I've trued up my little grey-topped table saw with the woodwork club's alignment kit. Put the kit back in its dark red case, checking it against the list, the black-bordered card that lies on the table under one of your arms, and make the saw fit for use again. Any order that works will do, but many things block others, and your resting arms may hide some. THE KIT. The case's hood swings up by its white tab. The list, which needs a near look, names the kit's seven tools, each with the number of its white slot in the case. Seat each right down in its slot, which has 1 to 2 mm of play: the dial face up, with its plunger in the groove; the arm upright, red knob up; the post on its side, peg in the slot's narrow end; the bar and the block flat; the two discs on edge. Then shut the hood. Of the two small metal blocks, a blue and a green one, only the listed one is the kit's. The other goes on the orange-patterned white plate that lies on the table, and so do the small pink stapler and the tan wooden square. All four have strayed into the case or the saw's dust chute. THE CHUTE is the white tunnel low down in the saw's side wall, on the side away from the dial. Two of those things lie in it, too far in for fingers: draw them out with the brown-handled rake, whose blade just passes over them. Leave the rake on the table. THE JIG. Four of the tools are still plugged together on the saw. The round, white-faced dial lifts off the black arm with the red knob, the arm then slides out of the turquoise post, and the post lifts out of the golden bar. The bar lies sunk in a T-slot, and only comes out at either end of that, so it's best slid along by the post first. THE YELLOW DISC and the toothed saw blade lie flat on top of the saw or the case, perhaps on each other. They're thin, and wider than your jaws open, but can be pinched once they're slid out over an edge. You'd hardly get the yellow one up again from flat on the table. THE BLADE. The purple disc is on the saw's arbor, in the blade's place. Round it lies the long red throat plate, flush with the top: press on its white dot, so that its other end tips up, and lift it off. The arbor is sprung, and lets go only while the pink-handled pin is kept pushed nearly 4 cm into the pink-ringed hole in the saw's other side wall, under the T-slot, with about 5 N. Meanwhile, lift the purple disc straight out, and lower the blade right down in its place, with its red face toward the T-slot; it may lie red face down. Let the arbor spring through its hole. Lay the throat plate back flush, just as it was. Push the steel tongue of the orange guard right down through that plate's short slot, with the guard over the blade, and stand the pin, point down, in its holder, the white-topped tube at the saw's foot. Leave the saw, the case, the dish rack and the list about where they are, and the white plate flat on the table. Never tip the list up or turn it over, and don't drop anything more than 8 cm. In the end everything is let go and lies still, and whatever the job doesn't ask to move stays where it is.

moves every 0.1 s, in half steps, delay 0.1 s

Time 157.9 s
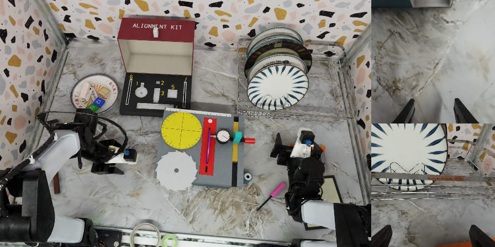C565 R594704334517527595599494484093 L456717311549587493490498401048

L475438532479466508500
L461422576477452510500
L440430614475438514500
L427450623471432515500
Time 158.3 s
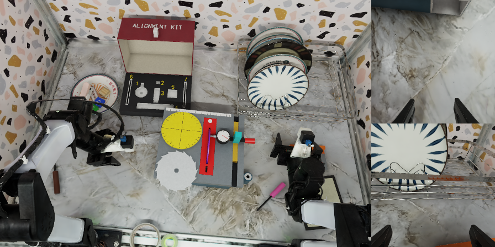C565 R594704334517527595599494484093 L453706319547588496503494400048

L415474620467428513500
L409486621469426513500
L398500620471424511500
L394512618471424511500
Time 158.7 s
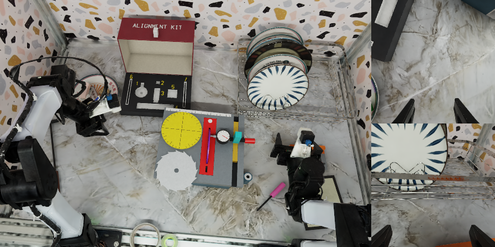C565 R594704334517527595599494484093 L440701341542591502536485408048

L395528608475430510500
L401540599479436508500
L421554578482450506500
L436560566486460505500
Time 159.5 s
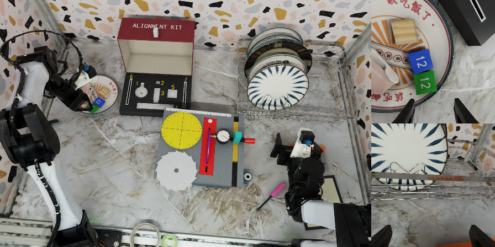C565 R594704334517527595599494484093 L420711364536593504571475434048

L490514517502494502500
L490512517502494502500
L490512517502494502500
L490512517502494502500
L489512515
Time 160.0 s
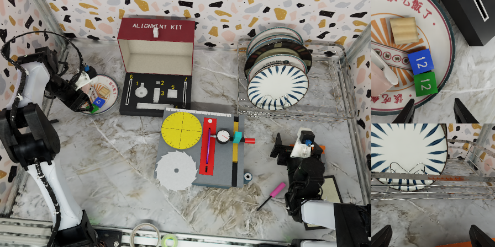C565 R594704334517527595599494484093 L420712364536593503572475435048

L491508511
L493504507
L496500504
hold
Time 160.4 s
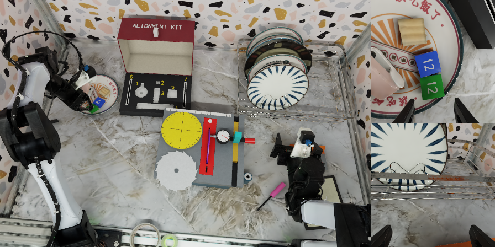C565 R594704334517527595599494484093 L419714366535593505573476436048

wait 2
L497506508503490508500
L494514519503478514500
L499520514503476514500
L509518505501478514500
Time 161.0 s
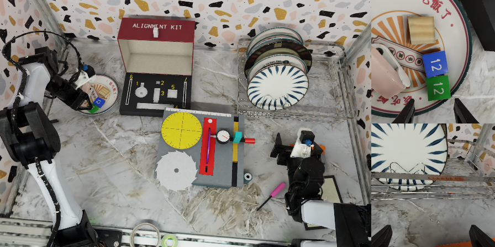C565 R594704334517527595599494484093 L417716367532595507578478441048

L518512500503488508500
L520504500505496506500
L519510490
L517510484498502502500
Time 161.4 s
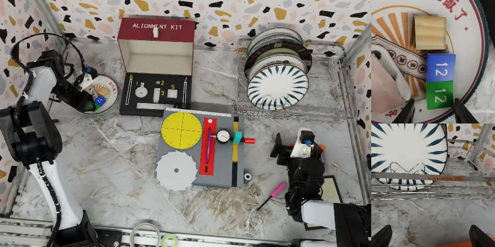C565 R594704334517527595599494484093 L419720368528596508582481446048

L513500491
L511494491
L511494491
L511494491
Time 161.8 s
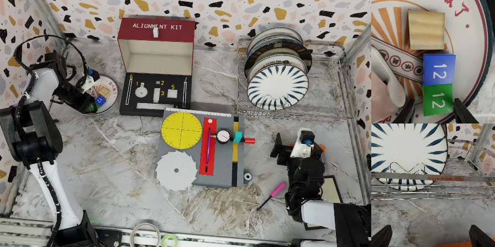C565 R594704334517527595599494484093 L419722367528596508582481446048

L511494491
L511494489
L509494489
L507494491
L505494493
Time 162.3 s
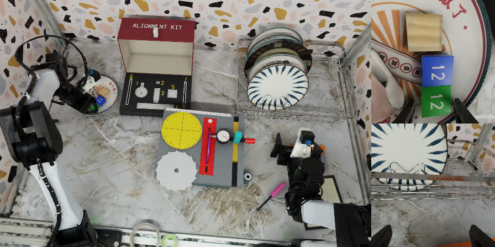C565 R594704334517527595599494484093 L420722367527596509582482446048

L502494496
L502494496
L500494496
L500494496
L500496498
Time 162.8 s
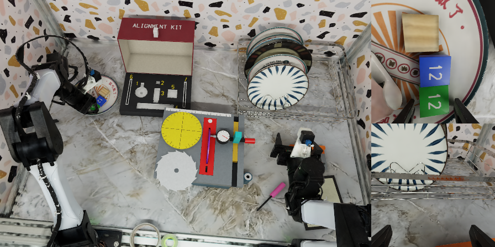C565 R594704334517527595599494484093 L420722367527596509582482446048

hold
hold
hold
L498498502500500500460
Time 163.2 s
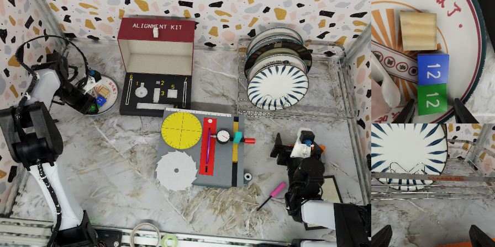C565 R594704334517527595599494484093 L420721366527596508582482446048

L498498502500500500460
L498498504502500500468
L498498504502500500468
L498498504502500500468
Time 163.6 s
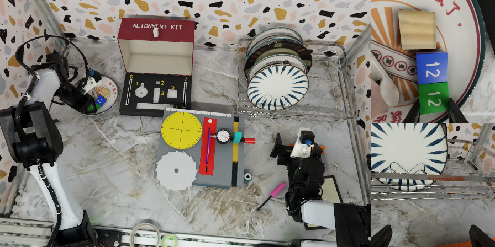C565 R594704334517527595599494484093 L421721366527596508582481446033

L498498504
L498498504
L498498504
L498498504
L500498504
L500498504
L500498504
L500498504
L500498504
L500498504
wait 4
L503484490494500499490
L504466480490500497490
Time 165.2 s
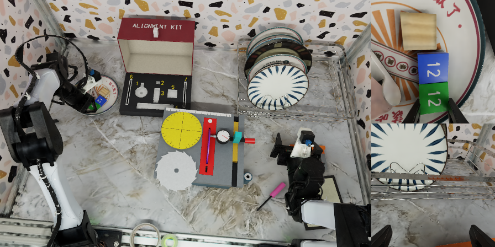C565 R594704334517527595599494484093 L420721366527596508582481446033

L510450479488494497490
L516444476488488499490
L552446471486478503490
L586450470483470508490
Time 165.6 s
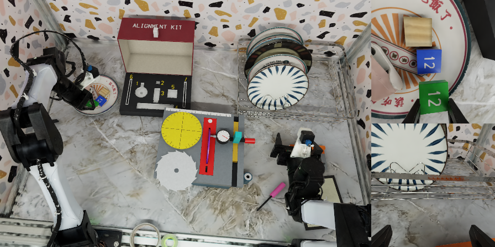C565 R594704334517527595599494484093 L421714365527596506583479449033

L617452487493462517490
L631462502502454524490
L631464530522446526490
L628458565540440524490
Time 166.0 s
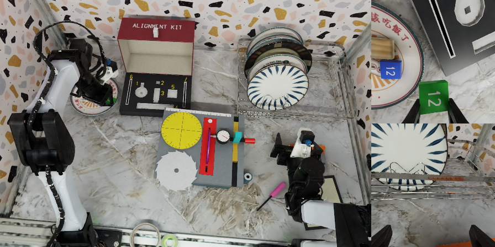C565 R594704334517527595599494484093 L442705364520598507590485459033

L626456587556436515490
L626454601563436506490
L626466599562440496490
L629476597559444489490
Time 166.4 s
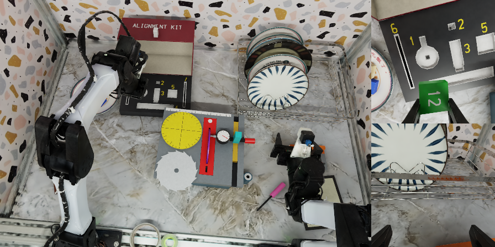C565 R594704334517527595599494484093 L467699372508595530597499476033

L618506586549454485490
L607538575537464487490
L577576555521474492490
L556590541512480497490
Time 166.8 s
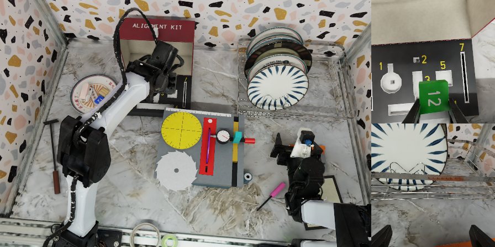C565 R594704334517527595599494484093 L489699378508587549599497490033

L529578531508486501490
L512568521505490506490
L504546518507492505490
L498536518507494505490
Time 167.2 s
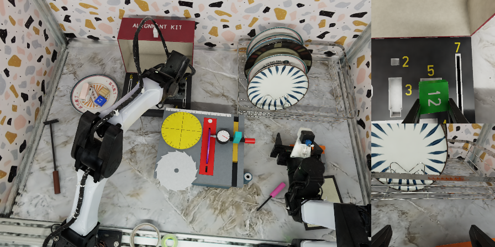C565 R594704334517527595599494484093 L494709379506587548600497493033

L495532516506494503490
L495532514504494504490
L495534512505494506490
L495534512503494506490
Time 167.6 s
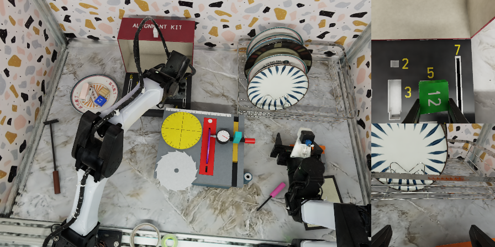C565 R594704334517527595599494484093 L494709380506587550600497494033

L493532511503494506490
L497524506
L498510502
L500496504
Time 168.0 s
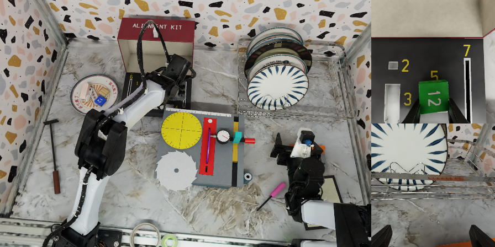C565 R594704334517527595599494484093 L493714381502586550600499496033

L502494502
L502496500
L500496498
hold
hold
hold
hold
hold
hold
L500498498
L500500496498502500490
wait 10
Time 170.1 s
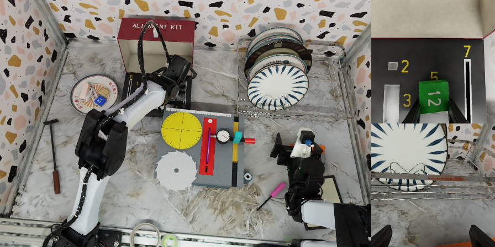C565 R594704334517527595599494484093 L494714381502586551600499497033

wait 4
L500500500
L500504500
L500506500
L500506502500500500490
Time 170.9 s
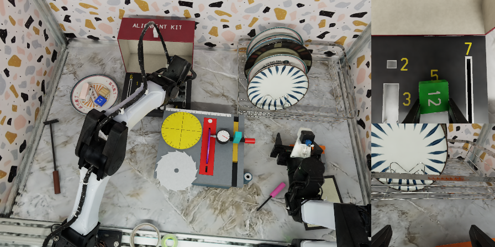C565 R594704334517527595599494484093 L493715381502587549600500496033

L502506504
L502506504
L502506504
L500506504
L503504506
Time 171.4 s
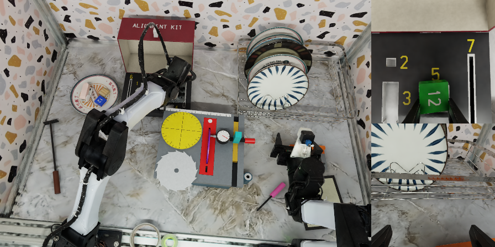C565 R594704334517527595599494484093 L493716380502587549600500496033

L503502508
L505502508
L505500508
L505500508
L503502506
L503502506
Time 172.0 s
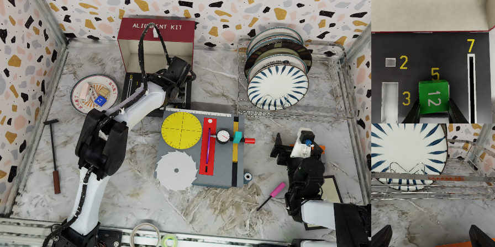C565 R594704334517527595599494484093 L493716380502587549600500496033

L502504504
L500504502
L500504500
L500504500
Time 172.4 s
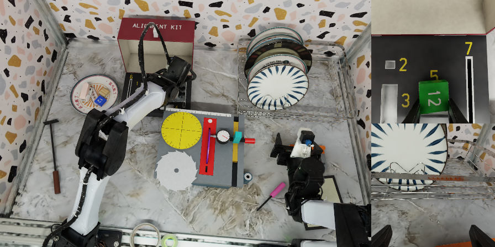C565 R594704334517527595599494484093 L494715381502587550600500496033

L500504500
L500504500
L500504500
L500504500
L500504500
L500504500
L500494500
L500482502502500498490
L500480502
L502480502
L502480502
L502480502
L502480502
L502480502
L502482500
L500486500
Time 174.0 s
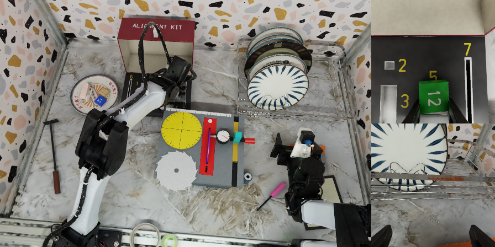C565 R594704334517527595599494484093 L494715381503586550600499496033

L500488498
L500488500
L500488500
L500488500
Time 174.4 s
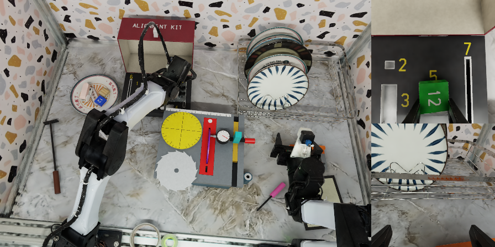C565 R594704334517527595599494484093 L494715381503587550600499496033

L500488500
L500488500
L500490500
L500492500
hold
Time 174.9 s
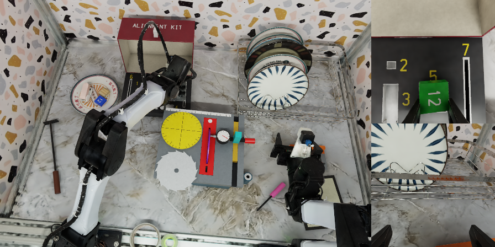C565 R594704334517527595599494484093 L494714381503586550600499496033

hold
hold
hold
hold
hold
hold
hold
hold
hold
L500504500
L500504500
L500504500
L500504500
L500504500
L500504500
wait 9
L500506500
L498506500
L498506500
L500506500
L500506500
L500506500
L500506500
L500506500
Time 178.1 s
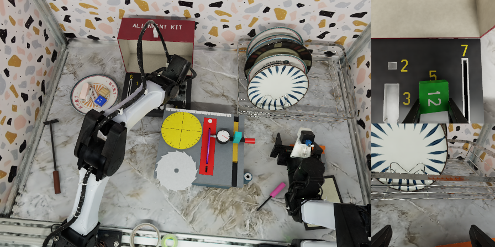C565 R594704334517527595599494484093 L494713381503586551600499496032

L500504500
L500504500
L500504500
L500504500
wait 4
L500504500
L498506500
L498506498
L498506498
L500504498
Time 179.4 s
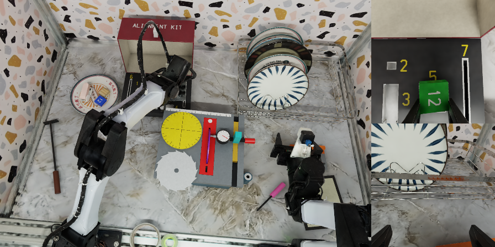C565 R594704334517527595599494484093 L494714381503586551600499496032

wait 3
L500504500498500502490
L498508500
L498512500
L498516500496500502490
L500516500
L500514500
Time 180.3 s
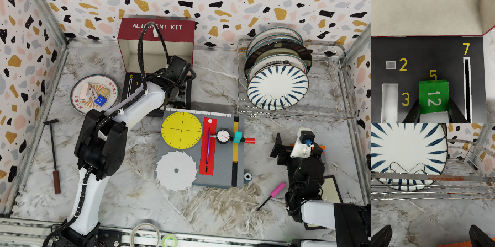C565 R594704334517527595599494484093 L494715381503586550600499496032

L500508500
hold
hold
hold
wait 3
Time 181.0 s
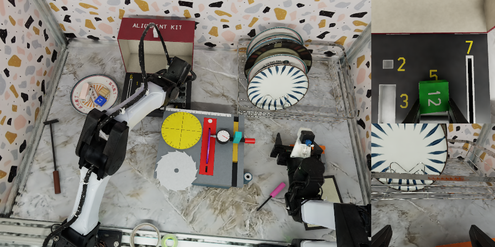C565 R594704334517527595599494484093 L494716381503587550600499496032

hold
hold
hold
L498500498498500502514
L498500498498500500510
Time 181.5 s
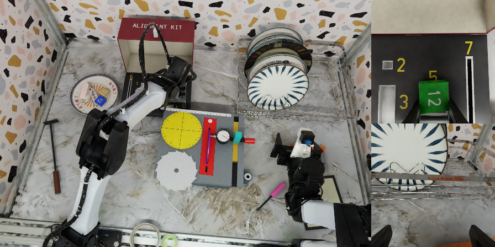C565 R594704334517527595599494484093 L494716381503587549600500496033

L498500498500500500509
hold
hold
hold
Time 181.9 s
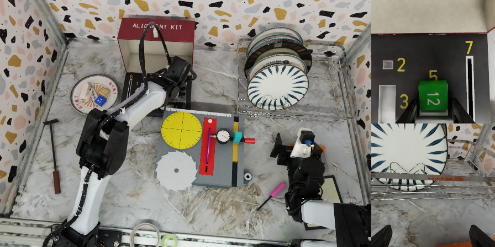C565 R594704334517527595599494484093 L494716381502587549600500496042

hold
hold
hold
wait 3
L503494510508500499500
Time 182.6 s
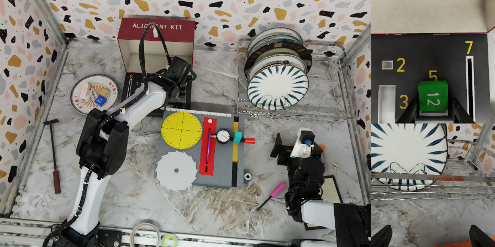C565 R594704334517527595599494484093 L494716381503587549600500495042

L508490519516500499500
L505494516514500499500
L503498510510500501500
L500498504506500501500
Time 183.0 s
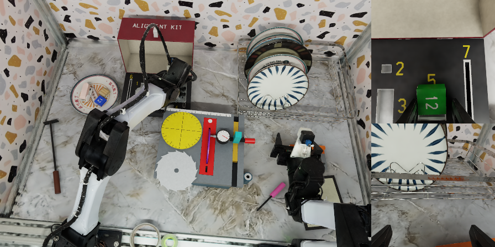C565 R594704334517527595599494484093 L494716382503585553600499495042

hold
hold
hold
L498498500500498500460
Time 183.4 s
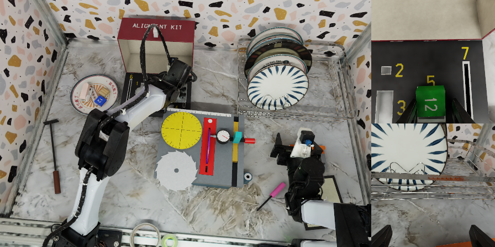C565 R594704334517527595599494484093 L495716383503584555600499495042

L498500500500498500460
L502496498500500498469
L502494500500500498469
L504494500500500498469
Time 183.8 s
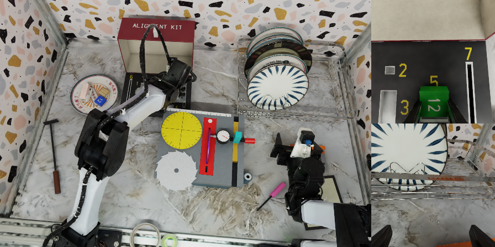C565 R594704334517527595599494484093 L494716383502583555600500496031

L504494500
L504494500
L504494500
L504494500
L502494500
L504494500
L502494500
L502494500
L502494500
L502494500
L502494500
L500494500
L500494500
L497492494496500500490
L495488486494500503490
L495490484488500503490
L495490484486500501490
L495490488486500501490
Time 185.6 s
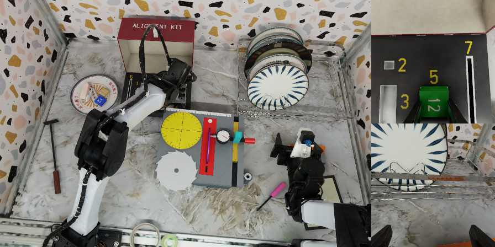C565 R594704334517527595599494484093 L494716380502586551600501495031

L495496492486500501490
L494504497484500501490
L492512499484498501490
L488524499482498504490
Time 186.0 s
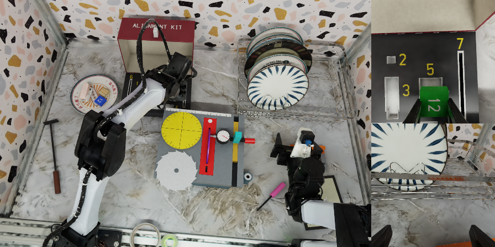C565 R594704334517527595599494484093 L495711379504589546600499493031

L484536495478498506490
L483538493478498506490
L486534495478498504490
L488528505484498503490
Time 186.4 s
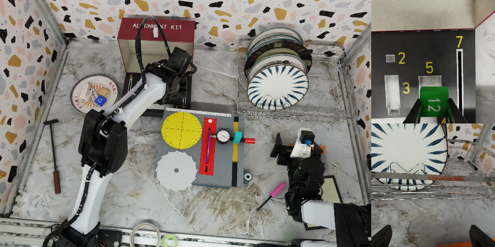C565 R594704334517527595599494484093 L495710378505592539600498493031

L492522517492498503490
L491526515494496503490
L489528509494498505490
L489530507494498505490
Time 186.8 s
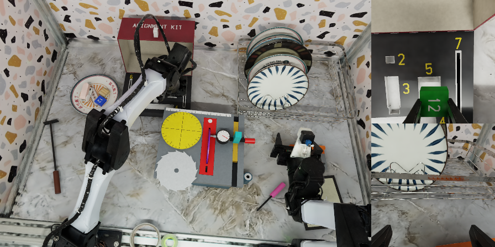C565 R594704334517527595599494484093 L495709379506593536600497493031

L489530507496498504490
L489530509
L489530511
L491526511
